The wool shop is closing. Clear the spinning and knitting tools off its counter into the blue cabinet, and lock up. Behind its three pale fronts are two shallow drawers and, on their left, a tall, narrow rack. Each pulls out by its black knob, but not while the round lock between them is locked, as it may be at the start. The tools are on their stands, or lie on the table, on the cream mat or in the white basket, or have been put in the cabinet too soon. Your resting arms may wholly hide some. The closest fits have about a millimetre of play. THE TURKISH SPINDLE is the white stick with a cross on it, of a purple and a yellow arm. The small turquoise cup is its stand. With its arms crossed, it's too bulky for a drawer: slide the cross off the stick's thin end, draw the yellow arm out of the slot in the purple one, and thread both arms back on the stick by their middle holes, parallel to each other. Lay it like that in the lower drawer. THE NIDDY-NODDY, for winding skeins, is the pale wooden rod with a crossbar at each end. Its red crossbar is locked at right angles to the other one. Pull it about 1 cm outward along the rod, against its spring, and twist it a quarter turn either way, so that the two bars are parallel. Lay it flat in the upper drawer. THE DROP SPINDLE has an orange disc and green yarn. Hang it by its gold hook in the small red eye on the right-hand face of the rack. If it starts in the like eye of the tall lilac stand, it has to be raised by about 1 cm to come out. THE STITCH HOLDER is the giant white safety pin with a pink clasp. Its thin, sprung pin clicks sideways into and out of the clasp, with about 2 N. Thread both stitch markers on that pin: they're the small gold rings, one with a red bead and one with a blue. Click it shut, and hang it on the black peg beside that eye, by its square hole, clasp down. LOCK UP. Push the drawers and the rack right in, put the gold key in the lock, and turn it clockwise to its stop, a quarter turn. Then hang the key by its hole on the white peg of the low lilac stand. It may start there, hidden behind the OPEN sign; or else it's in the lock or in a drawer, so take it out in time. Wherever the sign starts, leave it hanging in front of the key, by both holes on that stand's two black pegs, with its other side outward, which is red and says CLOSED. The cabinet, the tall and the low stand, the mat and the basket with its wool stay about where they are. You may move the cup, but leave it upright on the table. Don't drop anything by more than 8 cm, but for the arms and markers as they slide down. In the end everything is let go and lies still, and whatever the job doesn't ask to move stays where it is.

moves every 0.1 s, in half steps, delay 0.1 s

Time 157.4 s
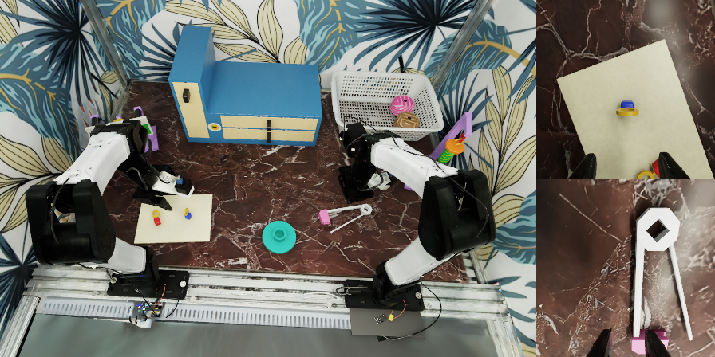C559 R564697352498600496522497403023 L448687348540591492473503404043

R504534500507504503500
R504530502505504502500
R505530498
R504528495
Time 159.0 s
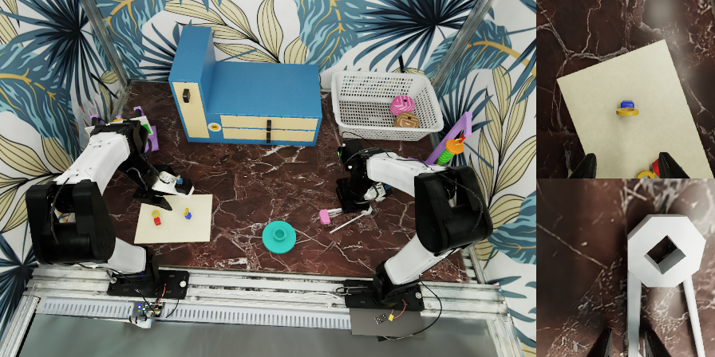C559 R564707351497600498521499402023 L448687348540591492473503404043

R504502495
R504502495
R502502495
R502502496
R502502496
R502502496
R502502496
R502502496
R502502496
R502502495
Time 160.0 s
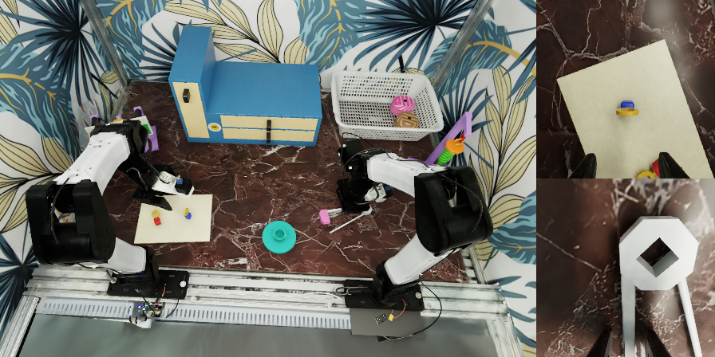C559 R564707351497600499520499402023 L448687348540591492473503404043

R502502496498500499477
R502502496496500498477
R502502501498500499491
R502502501498498499494
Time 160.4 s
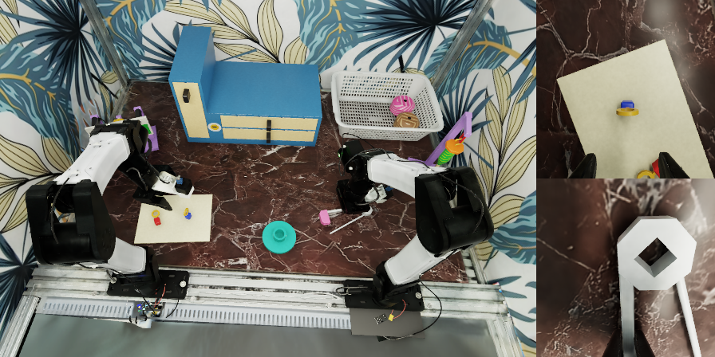C559 R564707350497600498519499402006 L448687348540591492473503404043

R502502501498498499494
R502502501498498499494
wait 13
R503494493495498498494
R507486484491498496494
R504462486492498499494
R498436495494498499494
R482416525502498505494
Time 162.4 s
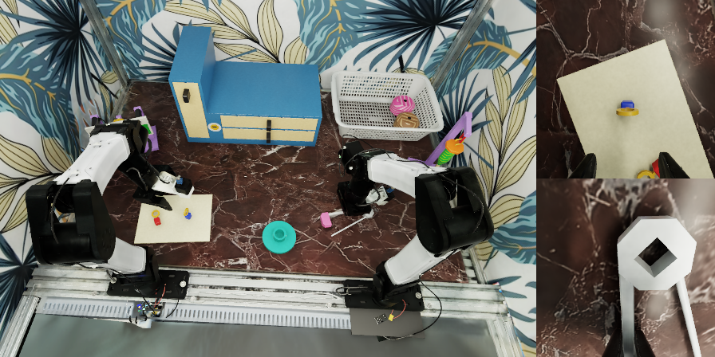C559 R565706347498600492519493402007 L448687348540591492473503404043

R469406550510498511494
R465414550511498514494
R456428551506496516494
R450438554504496517494
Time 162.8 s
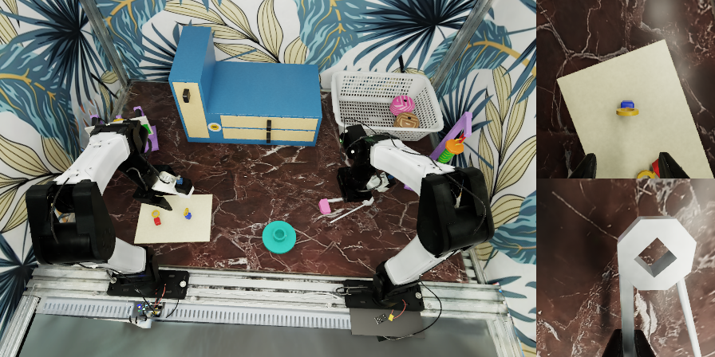C559 R562695356494600498519499402007 L448687348540591492473503404043

R444442563503494519494
R441446566505494519494
R439444565505494519494
R436444566506494520494
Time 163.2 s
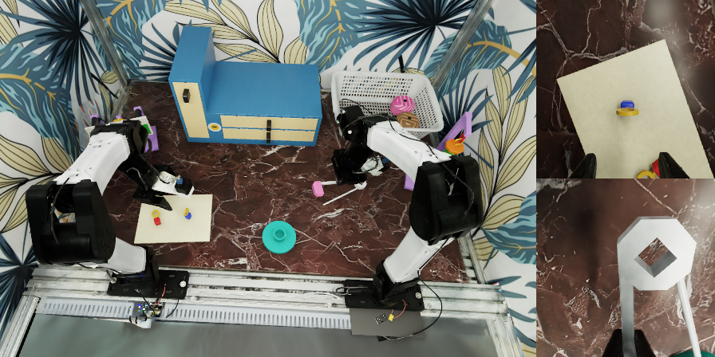C559 R556688367486599500520503402007 L448687348540591492473503404043

R436444566506494520494
R436444566505494519494
R438444567505494519494
R450456544504496515494
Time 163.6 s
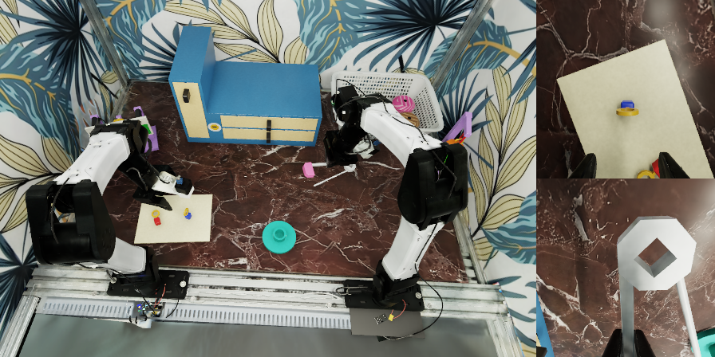C559 R548681379479598503521508402007 L448687348540591492473503404043

R456462535504496515494
R458462530503496512494
R457460542505496513494
R458462541508496512494
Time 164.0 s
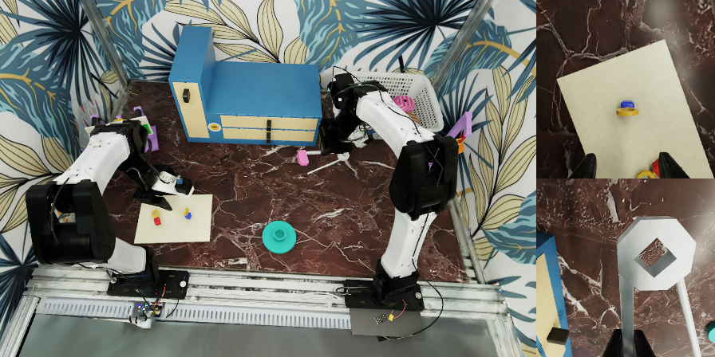C559 R545678385475597505521510403007 L448687348540591492473503404043

R463468530506496511494
R468470519505496509494
R470472518505496509494
R470472518505496509494
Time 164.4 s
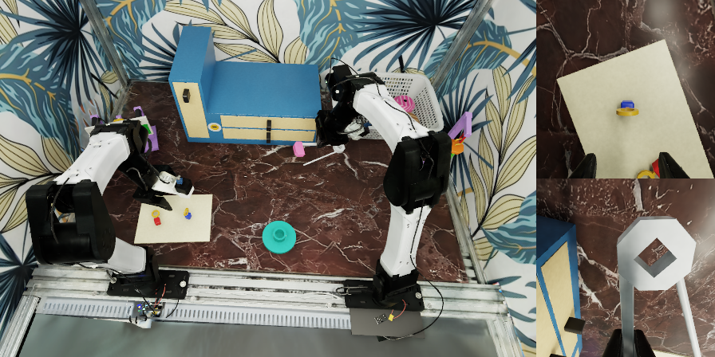C559 R543676389472596506521512403007 L448687348540591492473503404043

R470474519505496509494
R470474519505496509494
R470474519505496509494
R471474516505496509494
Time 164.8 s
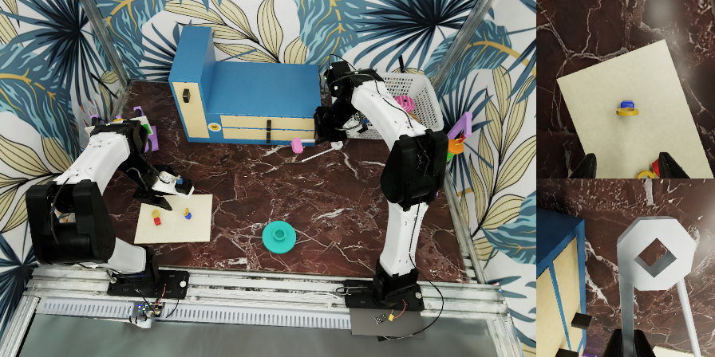C559 R541675391471596506521513403007 L448687348540591492473503404043

R473476512506496507494
R475478507506496507494
R478480506504496506494
R478478506504496506494
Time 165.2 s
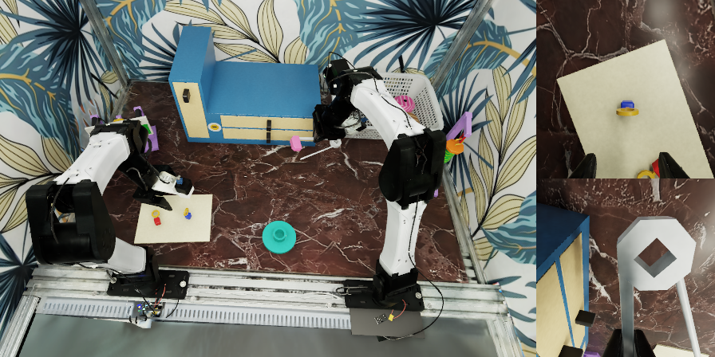C559 R541675392470595507521513403007 L448687348540591492473503404043

R478480506504496506494
R480480506506496507494
R483484504505496504494
R488488503
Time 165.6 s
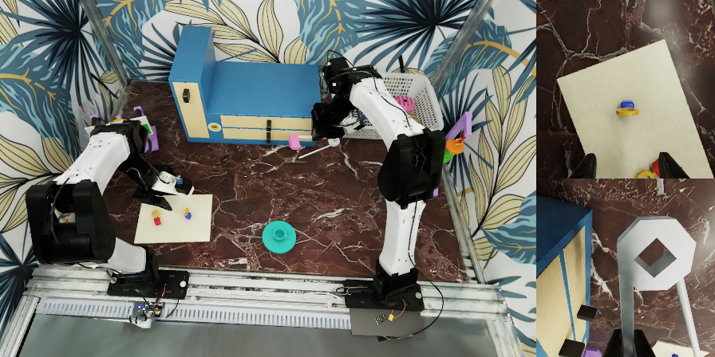C559 R539673392469595507522514403007 L448687348540591492473503404043

R494490504
R499496502
hold
R503504499
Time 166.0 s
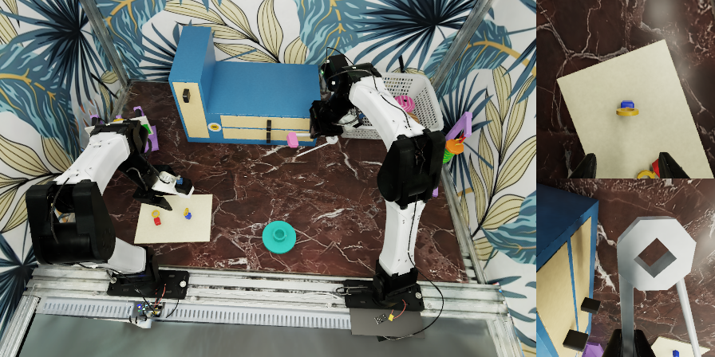C559 R538672393468594508522516404007 L448687348540591492473503404043

R503504499
R503504499
R503504499
R503504499
R503504499
R503504499
R501504498
R503504499 L504508506504500502500
R503504499 L508518512507502503500
L513536510507502505500
L516548503
L511542500
L508536501500496504500
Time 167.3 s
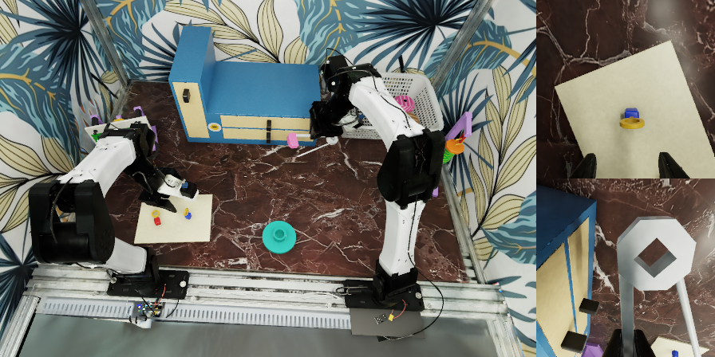C559 R538672392468594508522515404007 L451692347539592492471504404043

L506534501
L508534497
L506532496498498505500
L502522501
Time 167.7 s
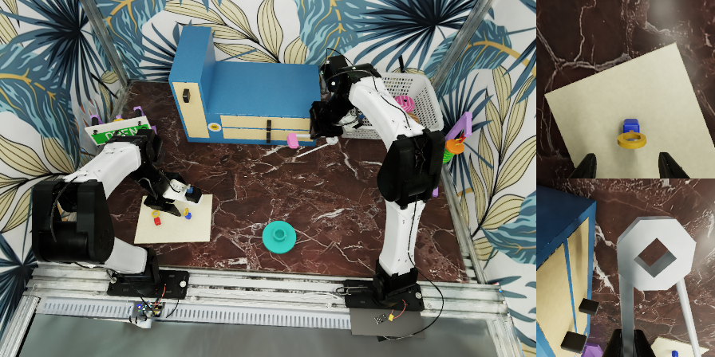C559 R538672392468594508522515404007 L453696347539592492471504404043

L500520500
L500522496
L502524490497498503500
L501522492
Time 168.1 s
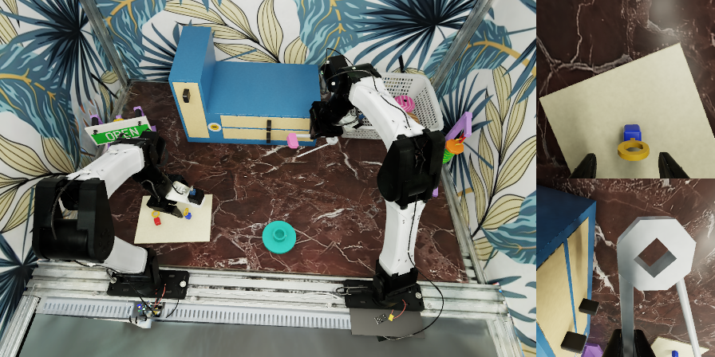C559 R538672392468594508522515404007 L454698346538592492471503404043

L500518496
L499518497
L499514497
L499512497
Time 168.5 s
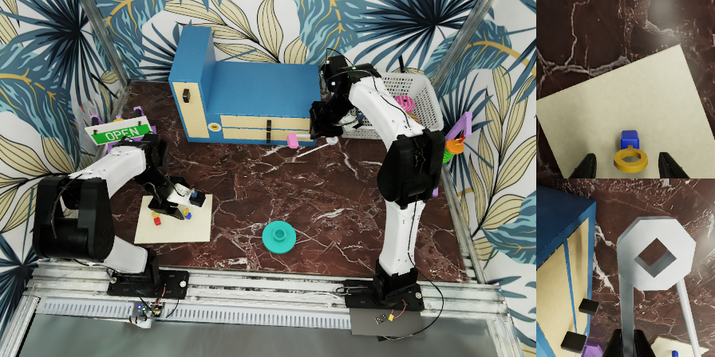C559 R538672392468594508522515404007 L454700346538592491471503404043

L499510497
L497510497
L497508497
L497508497
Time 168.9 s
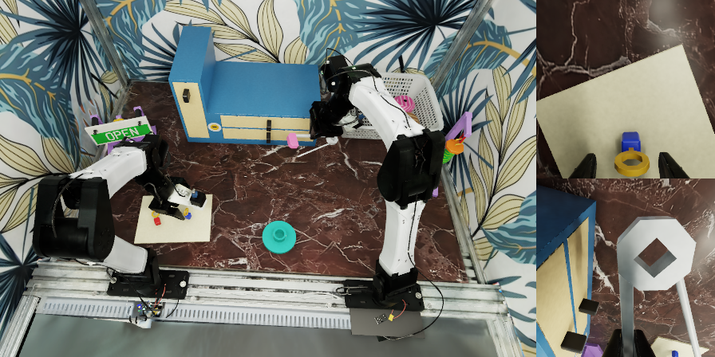C559 R538672392468594508522515404007 L454701346538592491472503404043

L498504499
hold
hold
hold
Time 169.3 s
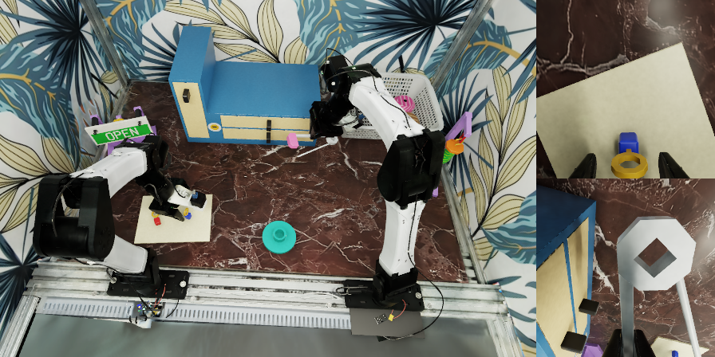C559 R538672392468594508522515404007 L454701346537592491472502404043

L500500500500500500460
L500500500500500500460
L500500500500500500477
L500500500500500500479
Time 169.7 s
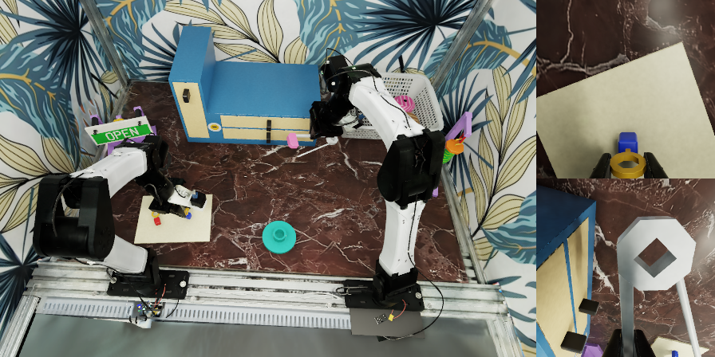C559 R538672392468594508522515404007 L454701346537592491472502404022

L501500498500500500479
L501500498500500500479
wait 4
L499490488494500499490
L499482478489500500490
L498456484494500499490
L500430496498500499490
L507410523514498502490
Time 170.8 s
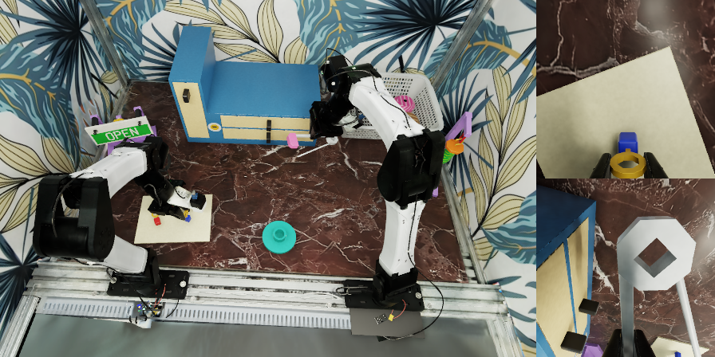C559 R538672392468594508522515404007 L454698344537592488472499404022

L514404537526496505490
L531422533534490508490
L541438536538484512490
L551454538543478512490
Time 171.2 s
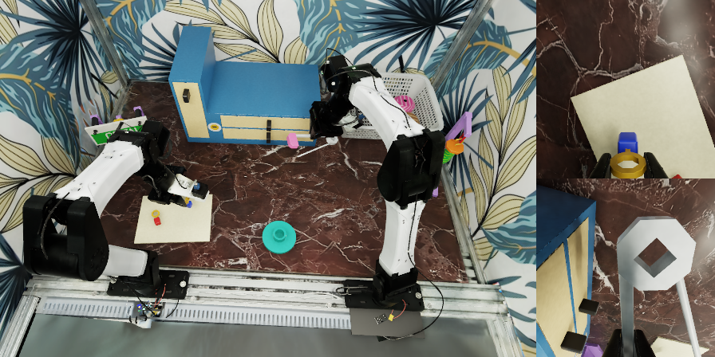C559 R538672392468594508522515404007 L458686348534594503471513405022

L555464548549472513490
L557470554552466510490
L558472556555462509490
L560466563557460505490
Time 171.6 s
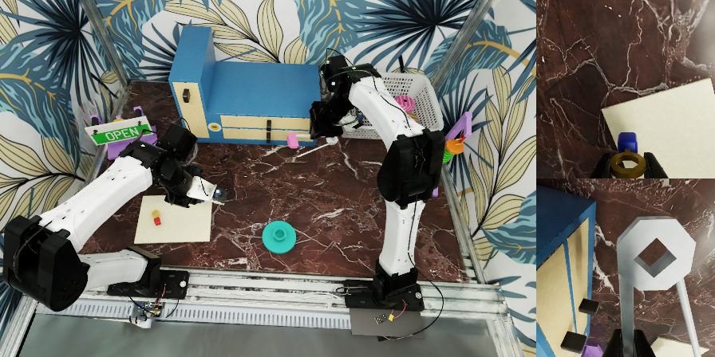C559 R538672392468594508522515404007 L469683350526594524474530408022

L561460566559460504490
L562456569561460501490
L563458565561462501490
L563460565561462501490
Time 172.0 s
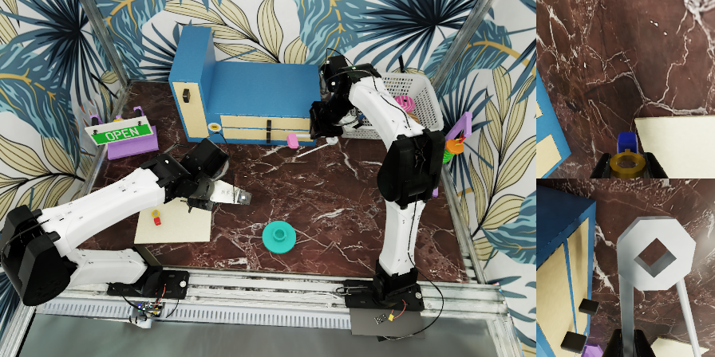C559 R538672392468594508522515404007 L480680354517586547480550416022

L566456564562464499490
L568448565564464498490
L574438565565466496490
L578430565567468492490
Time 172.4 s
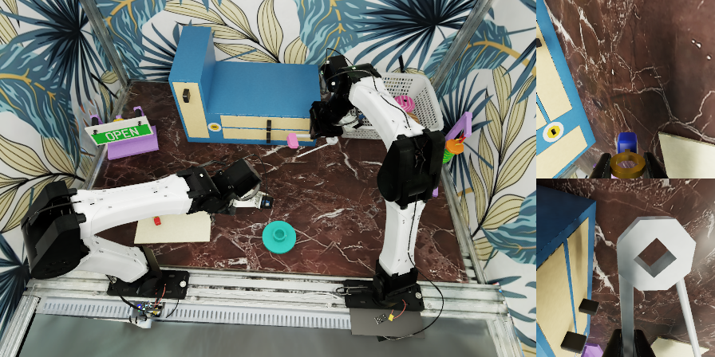C559 R538672392468594508522515404007 L489680358505574567482566427022

L580428561567468492490
L575432557567470492490
L576432555566470494490
L573432552566472494490
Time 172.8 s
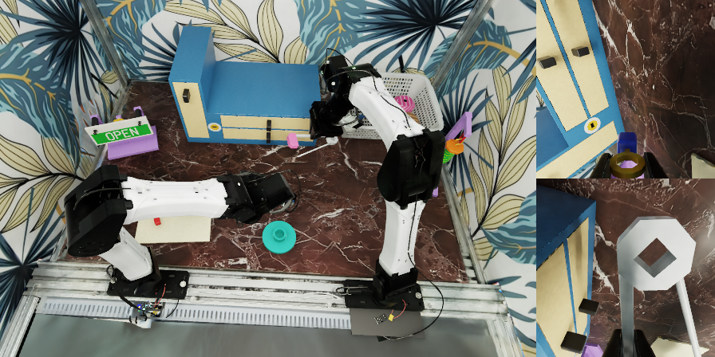C559 R538672392468594508522515404007 L501676363496555583483582445022

L575430548567472492490
L577436545565474491490
L574440539560476492490
L556446531549480489490
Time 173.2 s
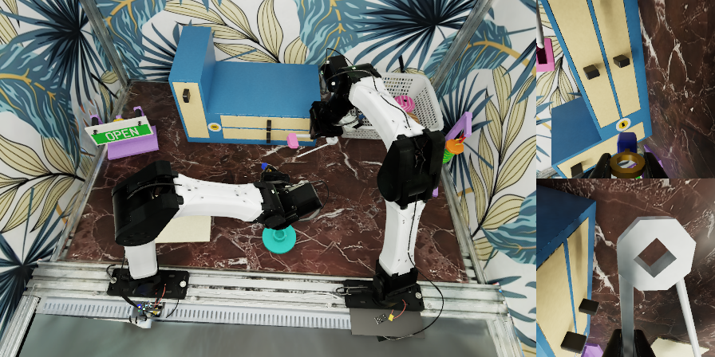C559 R538672392468594508522515404007 L514673368488533594484593466022

L545452526540484489490
L537456525533486490490
L540462524527488492490
L533468519522490494490
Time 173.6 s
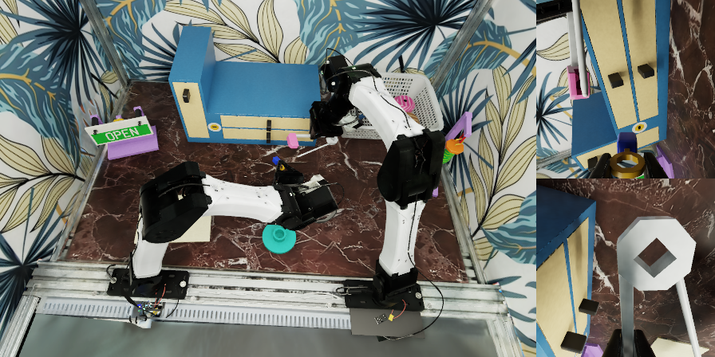C559 R538672392468594508522515404007 L520671370484521596486596477022

L527472518519492495490
L523474517517494496490
L523474517517494496490
L524476519515494496490
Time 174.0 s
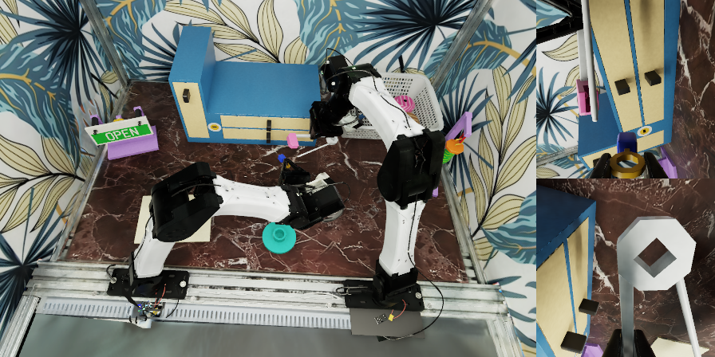C559 R538672392468594508522515404007 L523671371483517597485597480022

L519474517513492495490
L519474517511492494490
L517474516511494494490
L510478513511494494490
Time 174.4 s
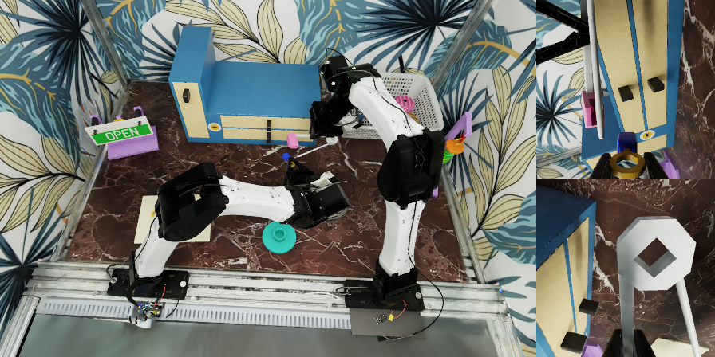C559 R538672392468594508522515404007 L526670372483516597485597481022

L506480511511494496490
L504482511511494496490
L502484510511494496490
L502484510511494496490
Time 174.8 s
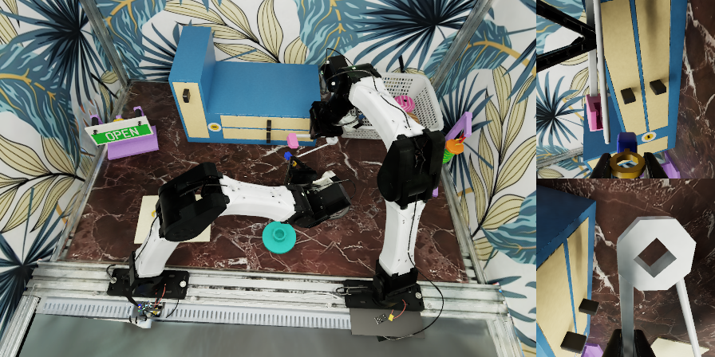C559 R538672392468594508522515404007 L527670373484516597485597482022

L500484509511492496490
L499488506508494497490
L499488506506496496490
L498488505504496495490
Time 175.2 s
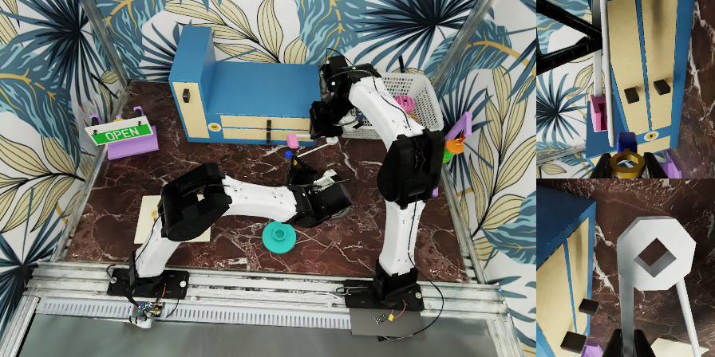C559 R538672392468594508522515404007 L527669373482513597485598485022

L500490504
L501494503
hold
L499506497
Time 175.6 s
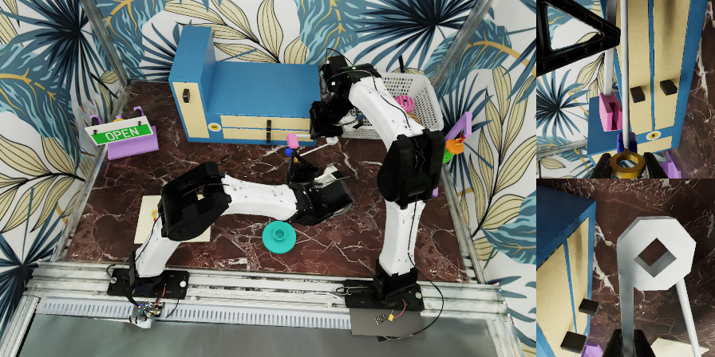C559 R538672392468594508522515404007 L527667374480511597488598486022

L498506499
L498504499
L501504498
hold
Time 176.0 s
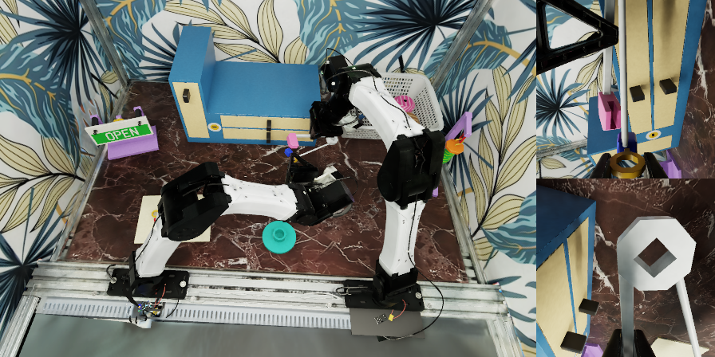C559 R538672392468594508522515404007 L526667374480511597488598486022

hold
hold
hold
hold
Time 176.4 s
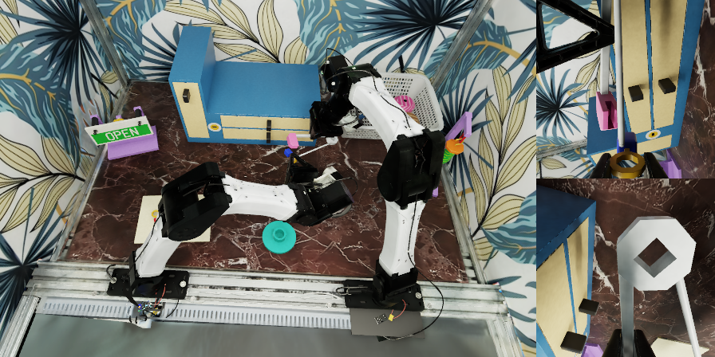C559 R538672392468594508522515404007 L526668374480511597487598486022

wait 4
R498500499
R496500498
R493500497
R491500496500498500494
R485500494
R480500491499496502494
R478500490499494502494
R481500489
R477500488
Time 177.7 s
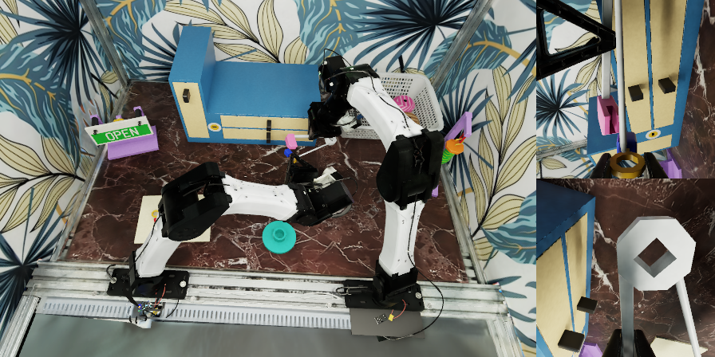C559 R537672392468594508523516404007 L526668374480511597487598486022

R473500486500494500494
R473500486499494502494 L504498502
R474500484497494501494 L507498503
R478500481495494502494 L512500507
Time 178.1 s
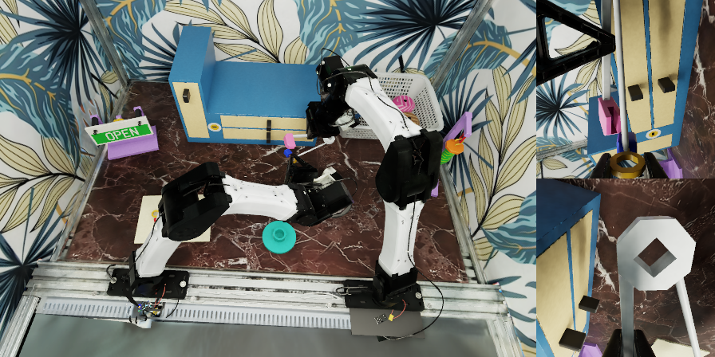C559 R535672393468594510525518405007 L526668374480512597486598486022

R483500479495496502494 L519502513
R487500481493496501494 L523504517
R483500479491496505494 L528506521
R477498477490496507494 L526504520
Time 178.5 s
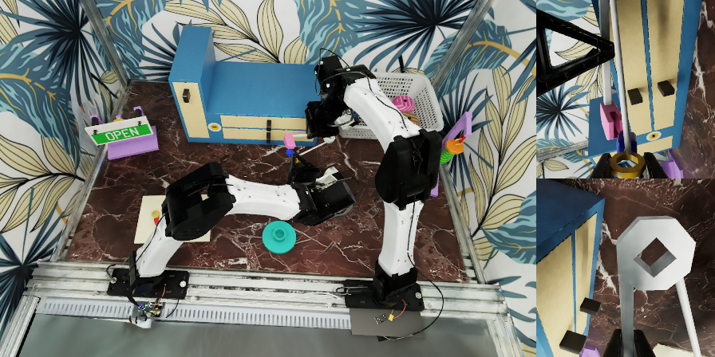C559 R536673393472595512526519405006 L528669375480511597484598486022

R475498473490496509494 L525502522500502491490
R471496472489496510494 L527502523498504490490
R472496470489494510494 L531502524497504488490
R471496467487494510494 L532502523498504486490
